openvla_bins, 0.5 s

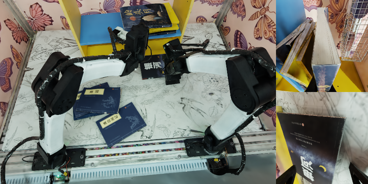R 146 -105 831, -9 -1 100, 14 99 2, 93. L 17 -281 712, 11 -82 56, 3 -56 -83, 13. Camera 710, 0 -49 -87

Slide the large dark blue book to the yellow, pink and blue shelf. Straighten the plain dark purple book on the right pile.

128 128 128 128 128 128 255 129 126 130 128 128 128 0
